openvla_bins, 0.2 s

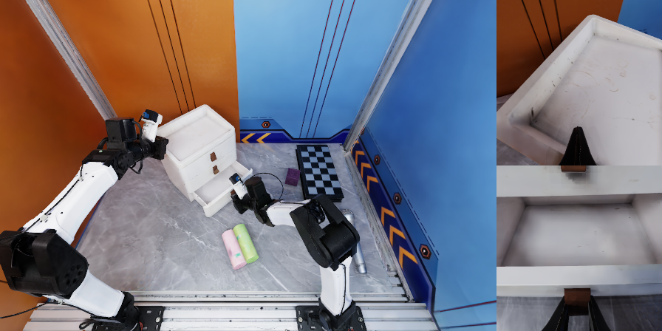R -54 125 874, -58 -8 81, 71 -54 46, 20. L -293 -85 749, 28 -31 91, 94 26 -21, 0. Camera 795, -1 -65 -76

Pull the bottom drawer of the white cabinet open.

143 138 116 121 135 123 0 128 128 128 128 128 128 1
